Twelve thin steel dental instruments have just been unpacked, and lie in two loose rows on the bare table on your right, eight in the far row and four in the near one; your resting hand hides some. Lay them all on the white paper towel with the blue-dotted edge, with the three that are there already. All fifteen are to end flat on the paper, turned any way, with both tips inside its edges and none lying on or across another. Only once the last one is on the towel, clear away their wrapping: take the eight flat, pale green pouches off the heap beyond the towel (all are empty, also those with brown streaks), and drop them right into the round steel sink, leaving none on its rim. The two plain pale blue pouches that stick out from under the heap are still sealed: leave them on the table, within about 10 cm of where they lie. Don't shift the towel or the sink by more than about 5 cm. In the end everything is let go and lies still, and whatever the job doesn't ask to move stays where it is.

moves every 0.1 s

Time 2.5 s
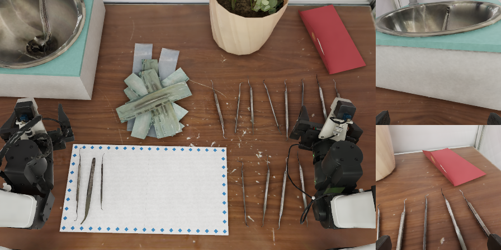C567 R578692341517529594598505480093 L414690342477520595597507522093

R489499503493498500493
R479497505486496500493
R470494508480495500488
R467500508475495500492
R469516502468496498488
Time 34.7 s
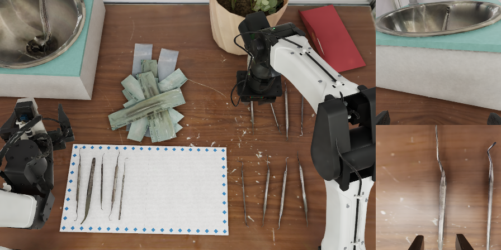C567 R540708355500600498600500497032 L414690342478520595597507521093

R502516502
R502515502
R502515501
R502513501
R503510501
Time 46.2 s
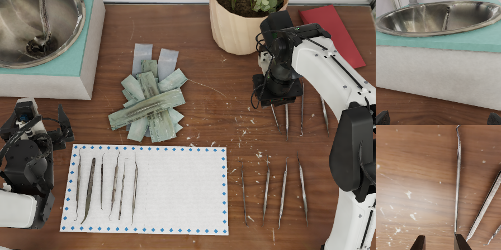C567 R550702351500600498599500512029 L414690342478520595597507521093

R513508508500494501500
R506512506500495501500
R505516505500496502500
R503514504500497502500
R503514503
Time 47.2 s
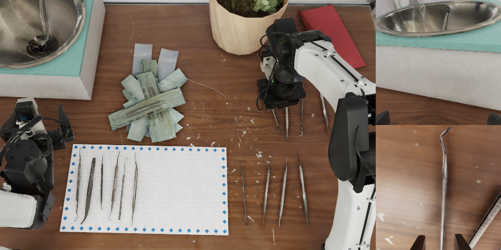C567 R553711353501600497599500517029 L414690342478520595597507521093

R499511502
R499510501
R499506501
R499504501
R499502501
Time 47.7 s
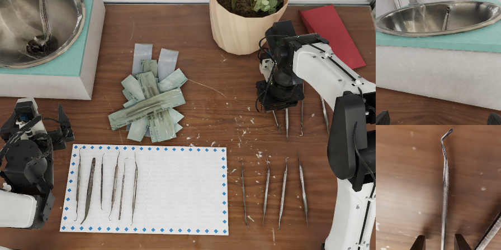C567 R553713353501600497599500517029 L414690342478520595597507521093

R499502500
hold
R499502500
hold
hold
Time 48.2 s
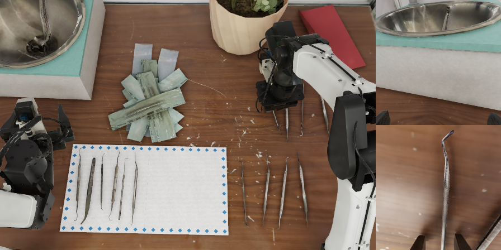C567 R553714353500600497598500517029 L414690342478520595597507521093

hold
hold
hold
R500501500501500501471
R500501500501500501471
R500501499500500500488
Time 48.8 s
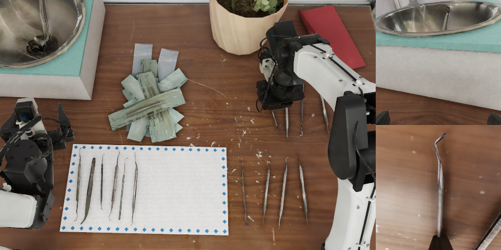C567 R553714354500600498598500517003 L414690342478520595597507521093

R500498498
R500498498
R500498498
R500485498
R499472498
R495459495
R489449494
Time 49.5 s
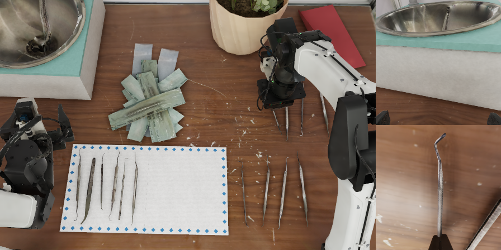C567 R553710353500600496598500517003 L414690342478520595597507521093

R478453487502502501498
R469459479502503501498
R460470474502504501498
R458481471501505501498
R461487470500506500498
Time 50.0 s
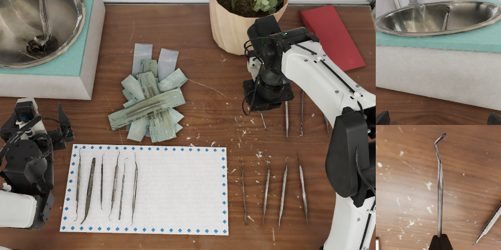C567 R542702346501600496599500517003 L414690342478520595597507521093

R462488473501507501498
R461486475502507501498
R460485477503507501498
R459485478504507502498
R460486477504507502498
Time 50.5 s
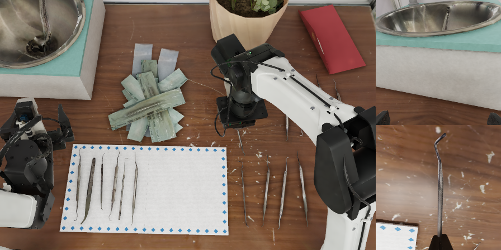C567 R527703335502600494599499514003 L414690342478520595597507521093

R460487477504508502498
R460486478504508502498
R459486478504508503498
R460487478504508503498
R460487478504508503498
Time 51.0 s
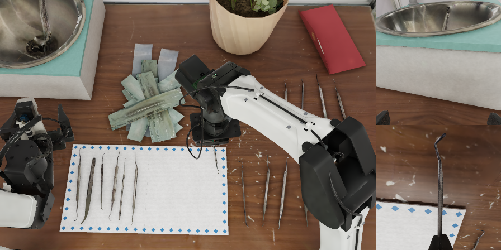C567 R512703325502600495599498510003 L414690342478520595597507521093

R459487478504507502498
R458488478503507502498
R457488480503507503498
R458491479502508502498
R461496477500508500498
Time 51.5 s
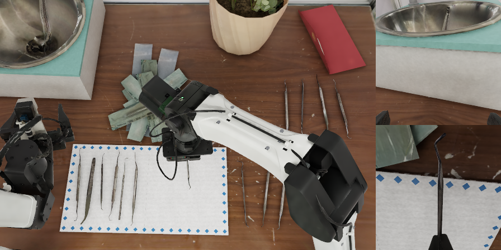C567 R496701316499600498600501506003 L414690342478520595597507521093

R461497475500508500498
R462496474500507500498
R463495474500507499498
R463494474500507499498
R475494482500506499498
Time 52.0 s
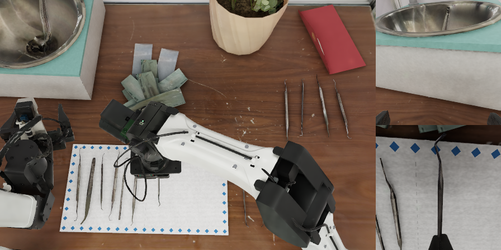C567 R480702307499600498600501502003 L414690342478520595597507521093

R480499483500506499498
R483501485500506498498
R480503485500506499498
R485501488500504499498
R491503490500503499498
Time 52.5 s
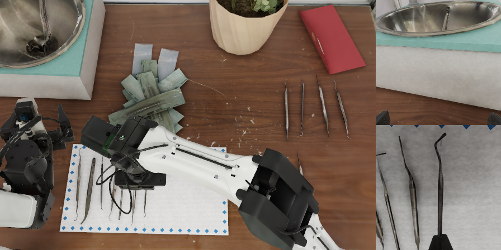C567 R474705302500600497600500498003 L414690342478520595597507521093

R494504495
R495506497
R494508497
R494509496
R495510495
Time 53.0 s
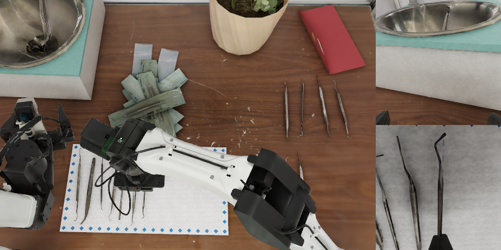C567 R474707302500600497600500497003 L414690342478520595597507521093

R495510495
R495509495
R495506495
R496503495
R496501495
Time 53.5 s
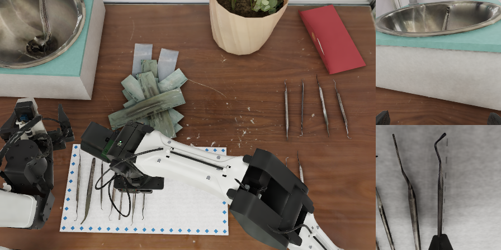C567 R473710302500600497600500497003 L414690342478520595597507521093

R497501496
R497501495
R497501495
R498500496
R499500498
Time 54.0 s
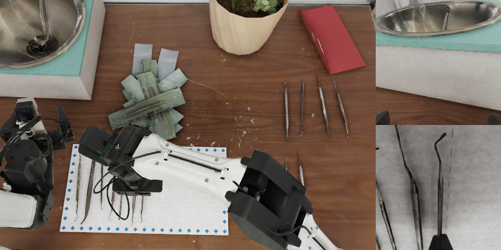C567 R473710301500600497600500497003 L414690342478520595597507521093

hold
hold
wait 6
R500502501
R500506502
R500505501500500500514
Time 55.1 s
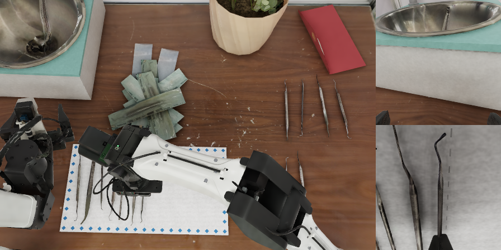C567 R473711301501600497600499496004 L414690342478520595597507521093

R499504501500500500511
R499503501501500501508
R499502501
R499502501
hold
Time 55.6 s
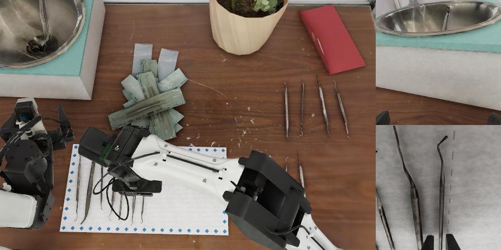C567 R472712301500600498600500496014 L414690342478520595597507521093

R501489500
R502475501
R510466506
R517459511
R529464516
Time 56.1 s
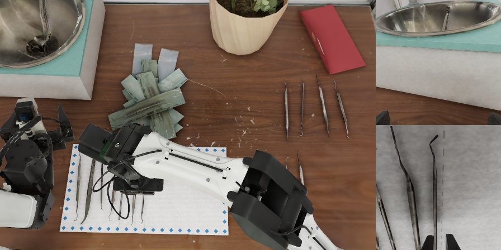C567 R474707302501600497600499496014 L414690342478520595597507521093

R536468522
R542478523
R542485522500499501500
R538488521500498501505
R534488523501498503505
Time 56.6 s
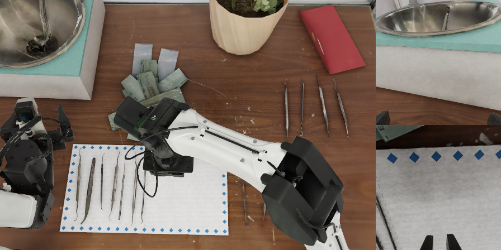C567 R491704310504600496600496492016 L414690342478520595597507521093

R533486524502497504505
R534486523503497504500
R533486524503497504500
R533487524503497504500
R533488525503497504500
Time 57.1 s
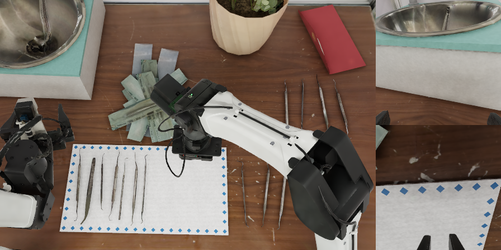C567 R506703319503600495600497491019 L414690342478520595597507521093

R535488524503497504500
R535488524503497504505
R534488523503497503505
R534488523503496503505
R534489523503496503500
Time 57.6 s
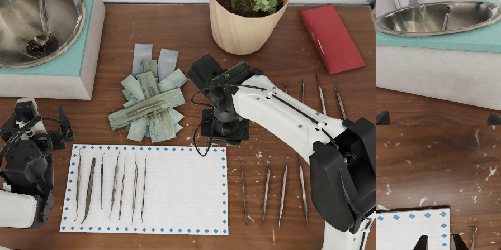C567 R521703328502600495599498490025 L414690342478520595597507521093

R535489523503496503500
R535488523503497503500
R535488522503496503500
R535488522503496503500
R535488523503496502505
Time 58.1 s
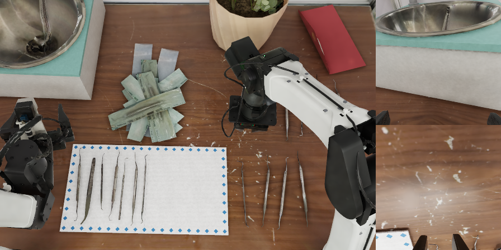C567 R536703336501600495599498489027 L414690342478520595597507521093

R535488524503496502505
R534488525503496502500
R535490525502497502500
R536494522501497501500
R536497521499497501500
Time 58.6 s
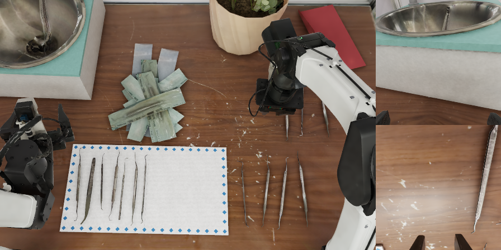C567 R551701346500600499599500488030 L414690342478520595597507521093

R535500519499496501505
R533501519499496501505
R523500512499496501500
R515507508499496501500
R509512505500496501500
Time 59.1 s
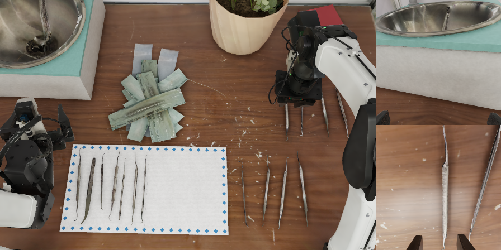C567 R561703352500600498599500489034 L414690342478520595597507521093

R508515506500497501500
R507512505
R505512504
R503512502
R502513502
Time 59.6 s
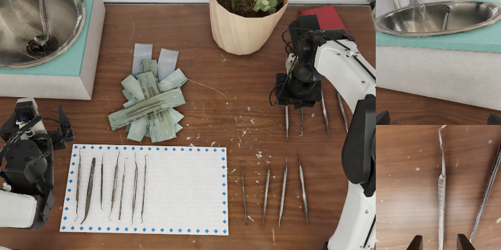C567 R563708352500600498599500490034 L414690342478520595597507521093

R502513501
R502512502
R502511502
R502511502
R502509502
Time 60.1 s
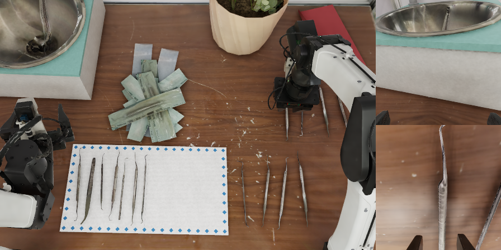C567 R563712352500600497600500490034 L414690342478520595597507521093

R502506502
R502503502
R502502501
R502502500
R502502500
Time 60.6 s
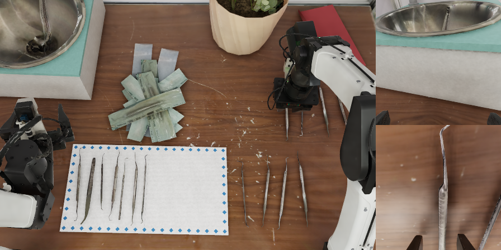C567 R563713353500600498600500490034 L414690342478520595597507521093

R501502500
hold
hold
hold
hold
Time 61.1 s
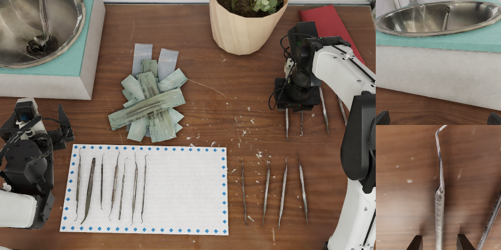C567 R563713353500600498600500491034 L414690342478520595597507521093

hold
R500502499
R500504499
R499504499
R499502501
R499502501500500500466
R499502501500500500466
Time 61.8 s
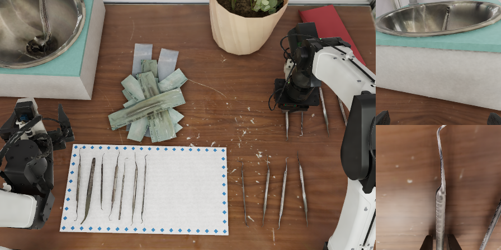C567 R563714353499600498600500491011 L414690342478520595597507521093

R499502500500500500485
R499502500500500500495
R499502500500500500495
R499502500500500500495
R499489500
R500476500
R496463498
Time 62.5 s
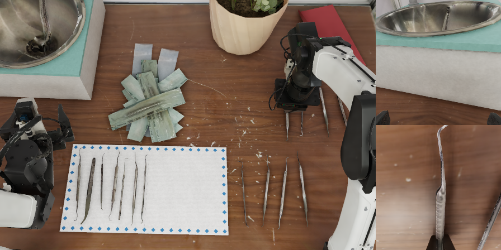C567 R563713353500600497600500491006 L414690342478520595597507521093

R493452496
R482453490
R474456482
R464463477
R461471475
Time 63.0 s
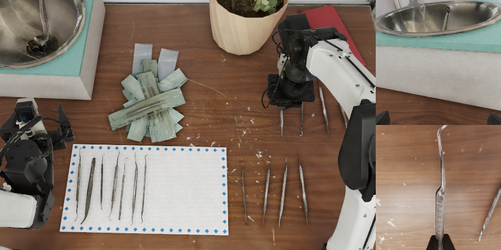C567 R555704349500600497600500493006 L414690342478520595597507521093

R463480472502502501495
R464484473
R464484476503502501495
R462482481505503501495
R461481482505503502495
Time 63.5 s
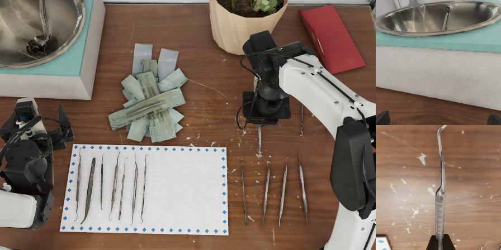C567 R541704338501600493600498495006 L414690342478520595597507521093

R462482482505503502495
R463483481505503502495
R463484480505503502495
R462483480505503502495
R462483481505504502495
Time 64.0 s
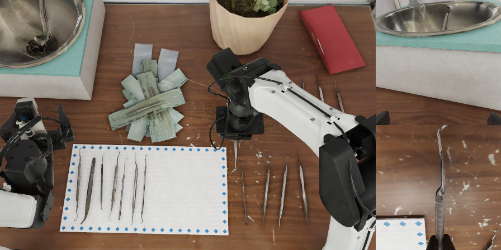C567 R526704329502600494600498497006 L414690342478520595597507521093

R462483481505504502495
R463483480504504503495
R462484481504504503495
R462484481504504503495
R460485482504503503495
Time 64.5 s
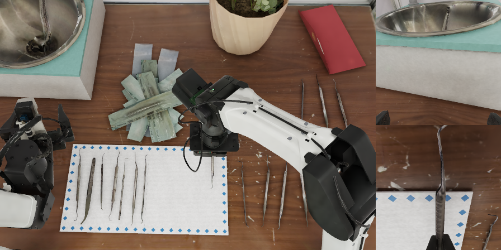C567 R511704319502600495600498497006 L414690342478520595597507521093

R459485483504503503495
R459488483503503502495
R461491482502504501495
R462492480502504501495
R464491478501504500495
